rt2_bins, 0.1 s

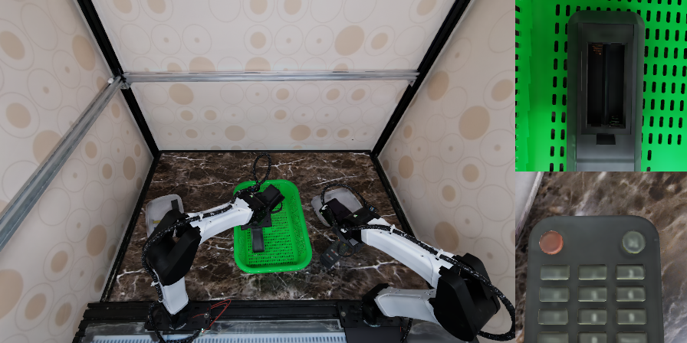R 230 -282 109, 35 -44 -83, -77 -64 1, 47. L 297 60 91, 37 0 -93, 10 -99 4, 63. Camera -129 65 881, 65 -1 -76, -1 -100 1

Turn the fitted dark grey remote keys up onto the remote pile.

0 128 128 126 128 128 128 249 128 128 128 128 128 128 86
